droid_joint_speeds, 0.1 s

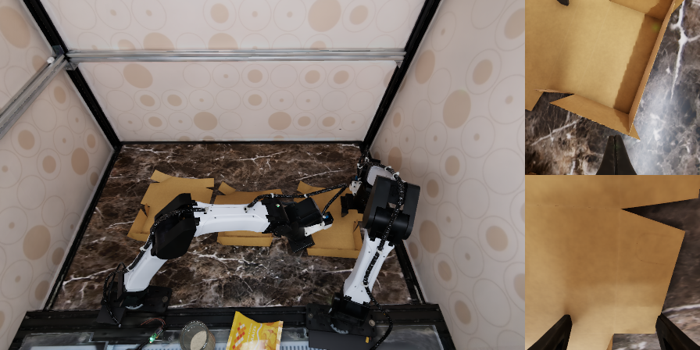R joints -12 119 82 -54 0 -15, 366 -386 14, -2 2 -100, 4 -100 -2, 79. L joints -67 127 103 -38 0 0, 210 -194 82, 18 -44 -88, -92 -39 0, 0. Camera -177 -82 887, 62 5 -78, 10 -100 1

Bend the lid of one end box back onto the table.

[0.02, 0.01, -0.02, 0.04, 0.06, 0.02, 0.19, 0.00, 0.00, 0.00, 0.00, 0.00, 0.00, 1.00]
